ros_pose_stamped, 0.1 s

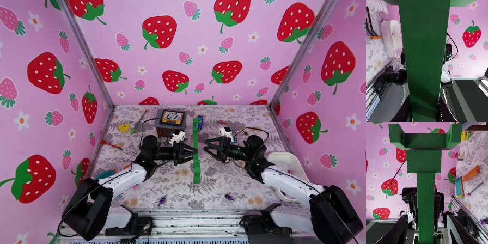R 259 -42 261, 27 96 1, 1 1 -100, 54. L 221 13 262, -2 -100 1, 0 1 100, 28. Camera -122 61 885, 64 0 -77, -1 -100 -1
right_pose: {position: {x: 0.2591, y: -0.0420, z: 0.2605}, orientation: {x: -0.699, y: 0.094, z: -0.098, w: 0.703}}
right_gripper: {position: 0.0541}
left_pose: {position: {x: 0.2212, y: 0.0133, z: 0.2623}, orientation: {x: 0.705, y: -0.007, z: -0.006, w: 0.709}}
left_gripper: {position: 0.0280}

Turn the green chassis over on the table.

right_pose: {position: {x: 0.2610, y: -0.0338, z: 0.2607}, orientation: {x: -0.699, y: 0.097, z: -0.098, w: 0.701}}
right_gripper: {position: 0.0534}
left_gripper: {position: 0.0000}
